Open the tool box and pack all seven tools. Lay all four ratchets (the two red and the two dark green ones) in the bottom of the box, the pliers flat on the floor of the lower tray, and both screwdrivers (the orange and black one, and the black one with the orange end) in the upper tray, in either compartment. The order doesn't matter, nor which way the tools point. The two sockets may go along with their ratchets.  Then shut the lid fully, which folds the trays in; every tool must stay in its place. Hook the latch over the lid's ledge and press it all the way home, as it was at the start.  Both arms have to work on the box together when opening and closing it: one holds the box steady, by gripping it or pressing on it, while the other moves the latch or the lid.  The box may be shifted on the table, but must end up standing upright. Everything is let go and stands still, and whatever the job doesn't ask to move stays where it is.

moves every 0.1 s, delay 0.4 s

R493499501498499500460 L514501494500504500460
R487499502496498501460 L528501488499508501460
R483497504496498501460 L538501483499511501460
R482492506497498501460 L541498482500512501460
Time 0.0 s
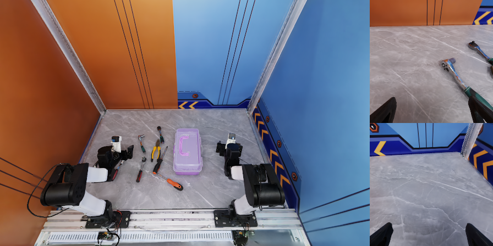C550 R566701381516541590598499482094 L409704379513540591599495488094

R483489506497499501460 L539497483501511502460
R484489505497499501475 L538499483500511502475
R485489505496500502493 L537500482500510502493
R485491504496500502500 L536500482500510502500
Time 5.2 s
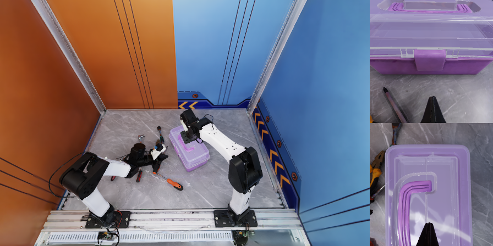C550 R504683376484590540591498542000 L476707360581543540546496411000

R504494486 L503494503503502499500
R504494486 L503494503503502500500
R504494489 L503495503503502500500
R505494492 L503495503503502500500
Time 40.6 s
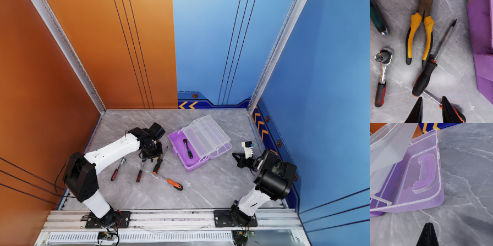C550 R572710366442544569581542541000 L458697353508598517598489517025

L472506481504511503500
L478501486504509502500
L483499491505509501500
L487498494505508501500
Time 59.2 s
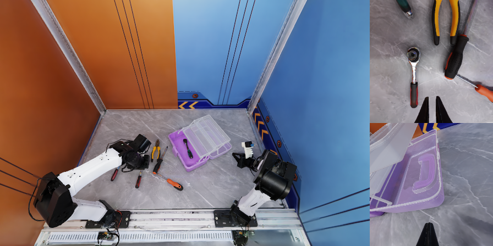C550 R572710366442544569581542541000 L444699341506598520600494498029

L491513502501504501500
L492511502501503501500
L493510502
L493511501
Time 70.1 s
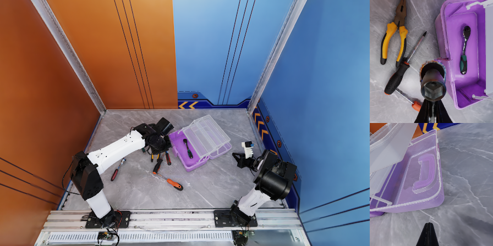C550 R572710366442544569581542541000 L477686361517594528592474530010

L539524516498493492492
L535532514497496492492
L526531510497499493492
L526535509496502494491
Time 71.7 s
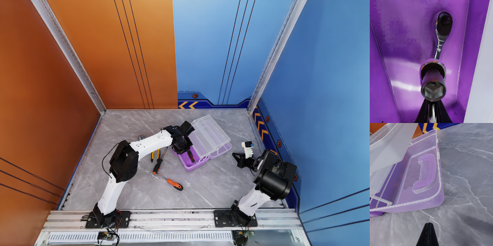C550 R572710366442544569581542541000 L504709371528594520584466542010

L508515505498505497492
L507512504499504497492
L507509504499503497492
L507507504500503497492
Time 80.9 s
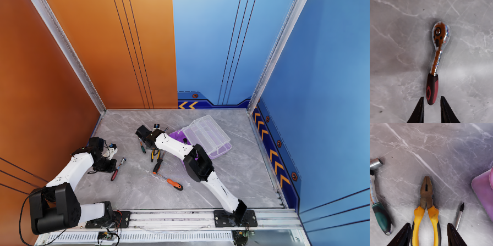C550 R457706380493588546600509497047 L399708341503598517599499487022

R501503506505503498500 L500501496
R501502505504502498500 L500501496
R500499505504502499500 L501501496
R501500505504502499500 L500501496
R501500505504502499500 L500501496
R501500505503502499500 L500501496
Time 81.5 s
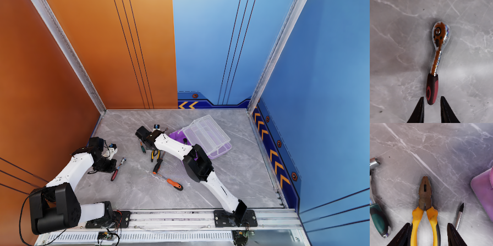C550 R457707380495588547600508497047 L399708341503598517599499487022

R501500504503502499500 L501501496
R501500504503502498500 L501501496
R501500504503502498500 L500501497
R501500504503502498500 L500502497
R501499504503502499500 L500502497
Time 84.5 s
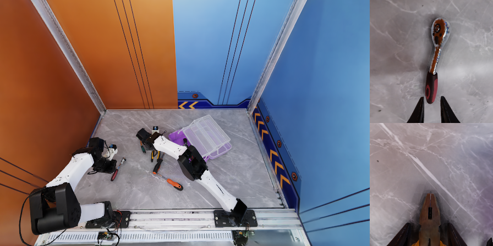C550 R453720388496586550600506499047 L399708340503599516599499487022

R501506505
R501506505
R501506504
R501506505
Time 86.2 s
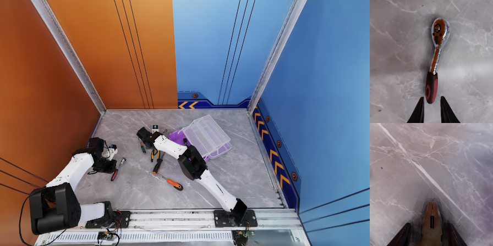C550 R452720390494586551600507500047 L399708340503599516599499487022

R502506499498500500460
R502506499498500500460
R501505498499500500474
R502505498499500499474
R502506498499500499474
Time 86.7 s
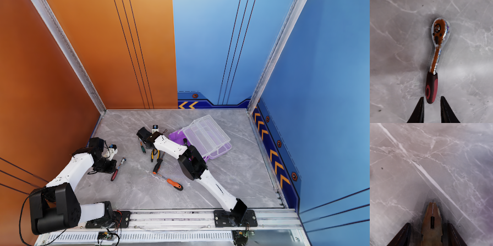C550 R453720390494586551600507500027 L399708340503599516599499487022

R502506498
R502505498
R502504498
R502504498
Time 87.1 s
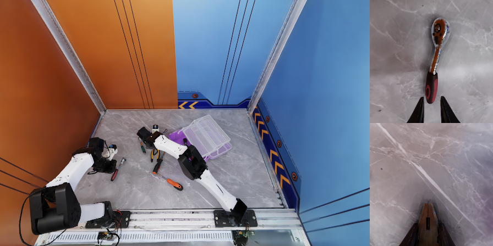C550 R453720390494586551600508500027 L399708340503599516599499487022

R502498496
R502492495
R502486494
R502480492
R502481493
R500481495
R498480496
R498480497
R497480497
R497480497
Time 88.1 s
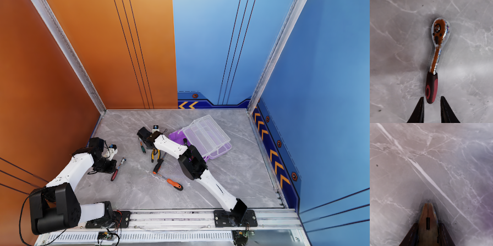C550 R454720389496587549600505500027 L399708340503599516599499487022

R497480497
R497480497
R497480497
R497480498
R497480498
R497480498
R496480498502500503490
R495480499502500503490
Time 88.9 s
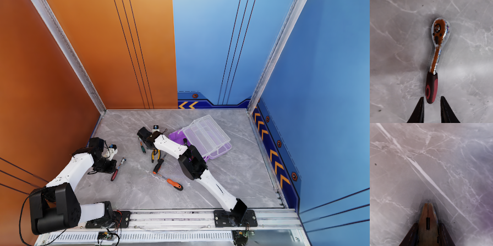C550 R454720389496587549600505500027 L399708340503599516599499487022

R495480499502500503490
R495480499502500503490
R495480499502500503490
R495480499502500503490
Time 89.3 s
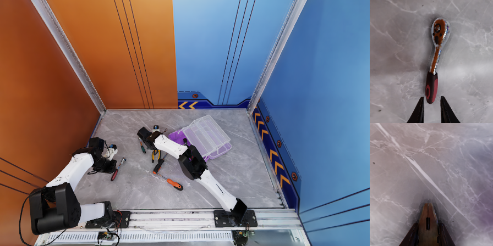C550 R454720389497588548600504500027 L399708340503599516599499487022

R496482500502500503490
R496483500502500503490
R496483500502500503490
R496483500502500503490
R496483500503500503490
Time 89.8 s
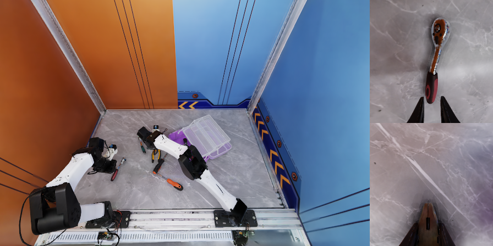C550 R454720389497588548600504500027 L399708340503599516599499487022

R496483500503500503490
R496482500503500503490
R497473498503500503490
R498463497503500503490
R499453495503500502490
R500442494503500503490
R507429495504498503490
R516424494504495501490
R532423495504491498490
R545429497504487495490
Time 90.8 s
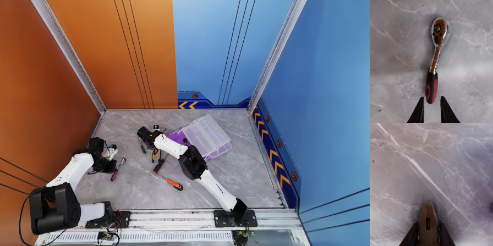C550 R455716388497588547600503500027 L399708340503599516599499487022

R552444502503486494490
R549454508504487495490
R540462509505486496490
R536469505505485496490
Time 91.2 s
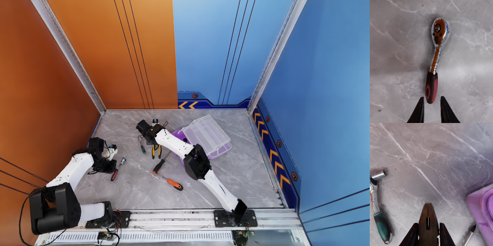C550 R461698385495587548600502507027 L399708340503599516599499487022

R535471504505484496490
R537471505506485497490
R538474507507485498490
R540478508507485498490
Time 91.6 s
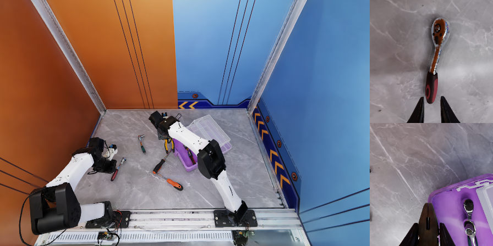C550 R478689388497588547598494517027 L399708340503599516599499487022

R538482507507485497490
R537486508507485497490
R536489508507485498490
R535490508507486498490
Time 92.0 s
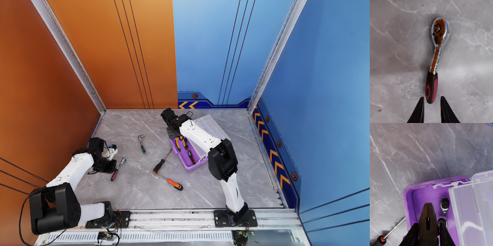C550 R492686388496588547595489529027 L399708340503599516599499487022

R526499509507488499490
R515505509507491501490
R506509507507492502490
R500502506506494503490
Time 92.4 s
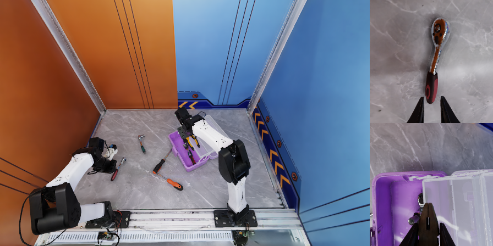C550 R507688390496588546591484539027 L399708340503599516599499487022

R498498507507496503490
R497495509508498504490
R498499507507498503490
R499498504505499503490
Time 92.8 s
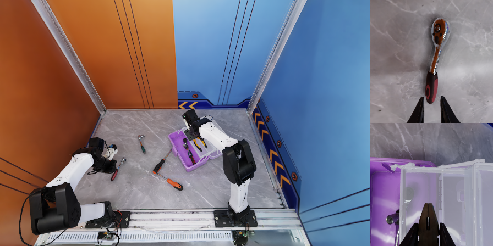C550 R513695390495589545588482545027 L399708340503599516599499487022

R499497505505499503490
R499497505505499503490
R499500504505499502490
R500502503504499502490
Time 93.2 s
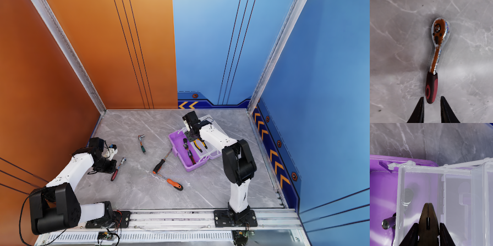C550 R512697391493588547587482546027 L399708340503599516599499487022

R499502504504499502490
R499499504504500502490
R499497504504500502490
R499497504504500502490
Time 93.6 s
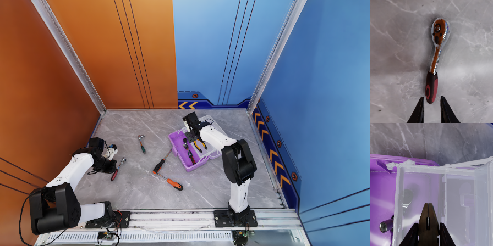C550 R512698391493587548587482546027 L399708340503599516599499487022

R500498503503500502490
R500497503503500502490
R500497502503500501490
R500497502503500501490
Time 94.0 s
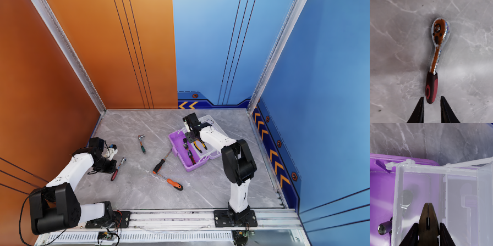C550 R512699392492587549587482546027 L399708340503599516599499487022

R500497502503500501490
R500497502503500501490
R500497503503500501490
R500496502
R500496502
R501496501
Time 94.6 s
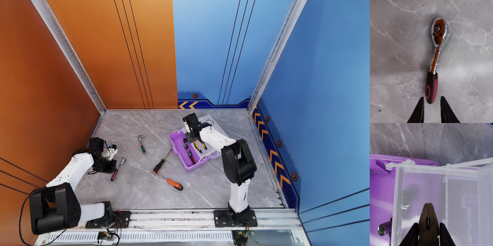C550 R512699392492587549587482546027 L399708340503599516599499487022

R501496501
R501496501
R501496501
R501496501
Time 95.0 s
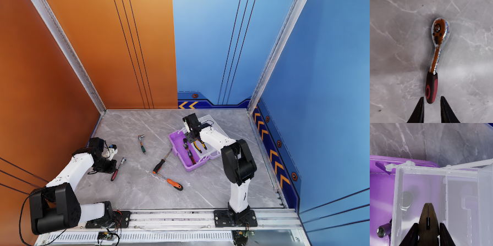C550 R512699392492586550587482545027 L399708340503599516599499487022

R501496501
R501496501
R501496501
R501496500
R501497500
R501497500
R501497500
R501497500
R501497500501500500514
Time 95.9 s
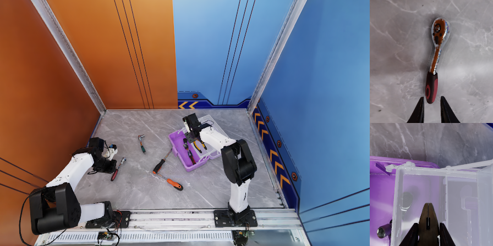C550 R512699392491586551587482545027 L399708340503599516599499487022

R501497500501500500510
R499478499500500500508
R495462497
R484460488498505502500
R474464478498510504500
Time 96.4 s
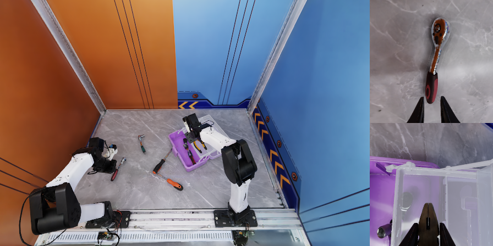C550 R512698393492585552587481545038 L399708340503599516599499487022

R478482474496511503500
R476498469494515503500
R477504470494521504500
R485503478495519503500
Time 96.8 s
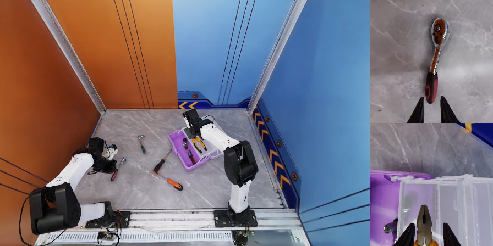C550 R509687393491583555589482542036 L399708340503599516599499487022

R481502478496521504500
R478505476496523504500
R485509481495520502500
R481515478495521501500
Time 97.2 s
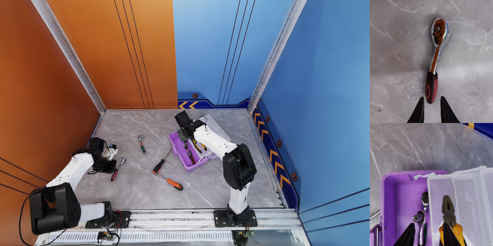C550 R499685384493584553594487532036 L399708340503599516599499487022

R480520475494523501500
R486518480495520500500
R483518477495521500500
R482519474496524501500
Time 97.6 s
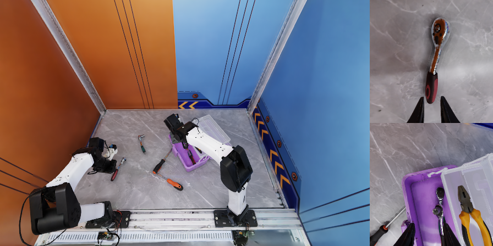C550 R491682377496584554598494518036 L399708340503599516599499487022

R487517480497520499500
R486521476497521499500
R484523473497523499500
R488520480498520498500
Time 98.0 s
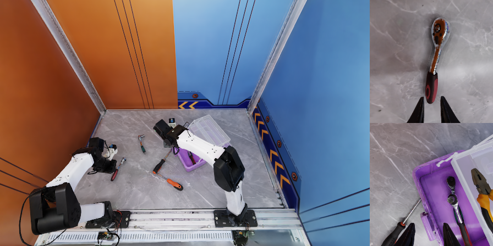C550 R484684372501585553600499500036 L399708340503599516599499487022

R487523477498521498500
R487524473498523497500
R490521479499520497500
R490525476499521496500
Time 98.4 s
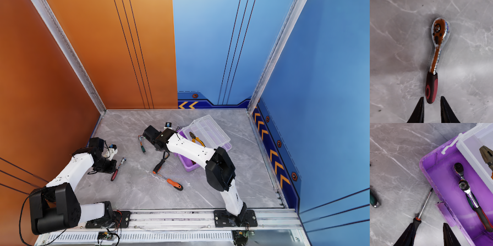C550 R475687365504586551599505484036 L399708340503599516599499487022

R492528475499521495500
R492526477499520495500
R500531482499516494500
R508532485499512492500
